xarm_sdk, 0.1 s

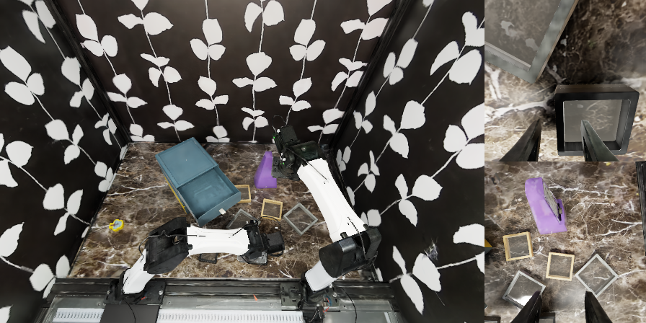R 348 -215 276, 45 -5 -89, -11 -99 0, 43. L 130 -104 25, 17 -2 -98, -8 -100 1, 41. Camera -124 -57 904, 64 -1 -77, 1 -100 2
right.set_servo_cartesian([348.0, -215.4, 275.9, 179.9, -27.2, -6.4])
right.set_gripper_position(388)
left.set_servo_cartesian([130.4, -103.8, 24.7, 179.7, -10.0, -4.5])
left.set_gripper_position(368)

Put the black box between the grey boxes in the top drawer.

right.set_servo_cartesian([348.0, -215.4, 275.9, 179.8, -27.1, -6.4])
right.set_gripper_position(393)
left.set_servo_cartesian([128.2, -96.9, -0.1, 180.0, -9.5, -3.9])
left.set_gripper_position(136)
